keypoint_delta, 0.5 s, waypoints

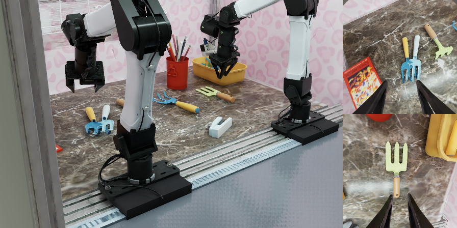R 197 460 1446, 0 96 29, 76 -18 62, 31. L -256 408 1129, -18 84 52, 97 6 24, 58. Camera 562, 0 40 92, 100 -1 0

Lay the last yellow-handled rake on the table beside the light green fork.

R594492706463493480454511479 L500500500496500499504500501
